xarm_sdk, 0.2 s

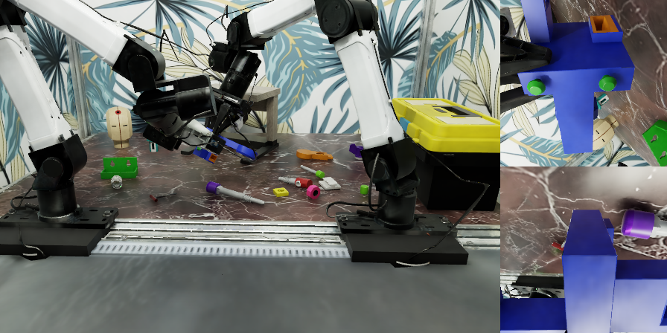R 210 49 138, -36 44 -82, -44 -86 -27, 18. L 165 109 152, 90 -3 -43, -38 45 -81, 40. Camera -658 -73 354, 95 4 -32, 4 -100 0
right.set_servo_cartesian([209.7, 49.0, 137.8, -161.8, 29.9, -17.8])
right.set_gripper_position(160)
left.set_servo_cartesian([165.4, 108.8, 152.4, -118.0, 23.1, -103.6])
left.set_gripper_position(360)

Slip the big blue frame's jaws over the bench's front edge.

right.set_servo_cartesian([209.7, 49.0, 137.7, -161.8, 29.9, -17.8])
right.set_gripper_position(0)
left.set_servo_cartesian([171.3, 110.0, 156.4, -115.9, 23.7, -102.7])
left.set_gripper_position(356)
